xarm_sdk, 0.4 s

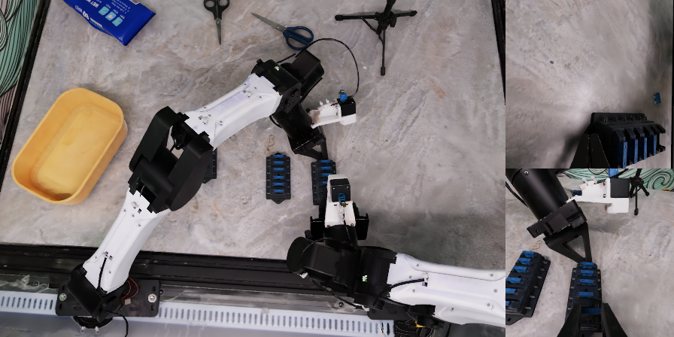R 196 -135 76, 90 1 -44, 5 -100 8, 17. L 294 -127 19, -40 -57 -72, -83 -12 55, 0. Camera -2 -5 845, 31 3 -95, 1 -100 -3
right.set_servo_cartesian([196.1, -135.4, 76.0, 170.0, -63.7, 11.6])
right.set_gripper_position(164)
left.set_servo_cartesian([294.4, -126.6, 18.6, 142.7, -24.7, -63.8])
left.set_gripper_position(0)

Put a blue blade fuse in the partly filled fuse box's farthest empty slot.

right.set_servo_cartesian([204.2, -130.4, 76.0, 177.9, -67.3, 2.9])
right.set_gripper_position(22)
left.set_servo_cartesian([293.5, -114.1, -5.7, 144.8, -20.7, -64.2])
